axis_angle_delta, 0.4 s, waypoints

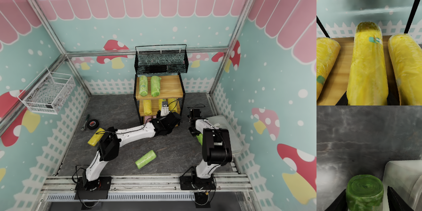R 323 -368 36, 27 -31 -91, 30 -87 39, 58. L 388 -113 197, 94 10 -33, 8 -99 -7, 39. Camera -143 -94 893, 64 1 -77, 0 -100 -2

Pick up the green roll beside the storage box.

right position: -0.5 0.2 -1.4; rotation: 0.44 0.85 0.28 2.2; gripper: 1.6
left position: 0.5 -1.2 0.8; rotation: -0.78 -0.19 -0.59 3.5; gripper: 0.0
